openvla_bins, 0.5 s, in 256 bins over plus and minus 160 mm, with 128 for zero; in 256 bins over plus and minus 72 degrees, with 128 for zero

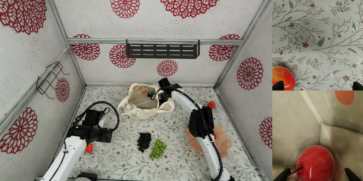R 192 68 1001, -6 30 95, 14 -94 31, 74. L -188 242 727, 7 33 94, 99 9 -11, 93. Camera 818, -1 -70 -71

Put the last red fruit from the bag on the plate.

127 132 140 128 128 128 204 128 128 128 128 128 128 255
